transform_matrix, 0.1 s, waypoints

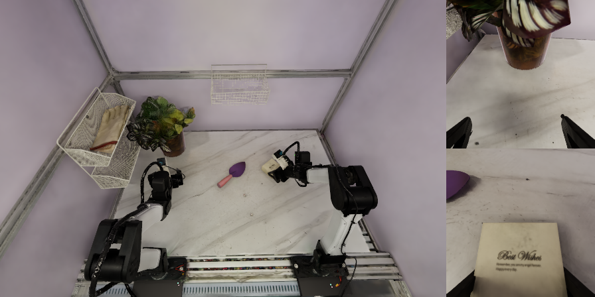R 437 -215 29, 56 47 -68, 63 -77 -1, 78. L 370 318 123, 88 18 -43, 18 -98 -4, 92. Camera -117 63 888, 63 -1 -77, -2 -100 0
right matrix: 0.534 0.633 0.560 0.437 0.423 -0.774 0.471 -0.215 0.732 -0.015 -0.681 0.029; gripper: 0.078
left matrix: 0.430 0.180 0.885 0.370 0.039 -0.983 0.180 0.318 0.902 -0.043 -0.430 0.123; gripper: 0.092

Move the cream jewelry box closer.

right matrix: 0.538 0.629 0.561 0.436 0.423 -0.777 0.466 -0.215 0.729 -0.014 -0.684 0.044; gripper: 0.072
left matrix: 0.589 0.134 0.797 0.351 0.096 -0.991 0.095 0.300 0.802 0.021 -0.597 0.111
